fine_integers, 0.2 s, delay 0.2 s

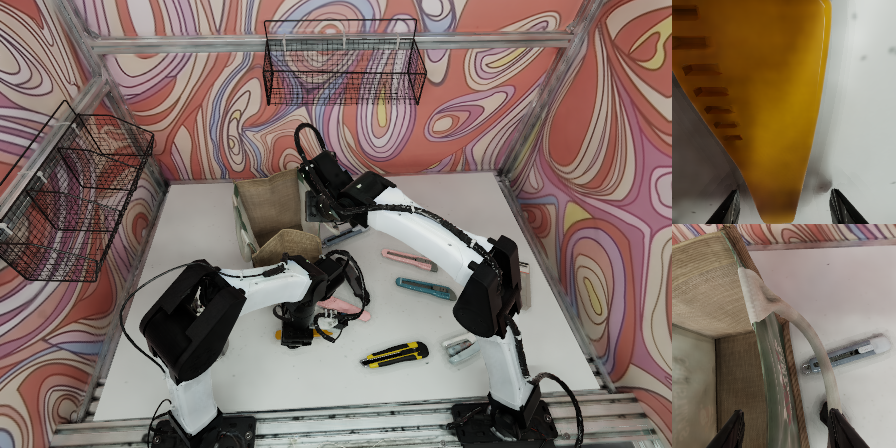R 424 53 221, 62 22 -75, 12 -97 -19, 52. L 206 133 17, -3 22 -97, -100 -4 3, 56. Camera -110 46 827, 62 -3 -78, -5 -100 0
42440,5284,22095,-27451,-732,-9902,5247,20627,13332,1684,-21582,20741,2685,5617

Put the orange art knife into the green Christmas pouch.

42622,5189,21866,-27373,-827,-9922,5204,21101,13382,1271,-21568,20643,2486,4851
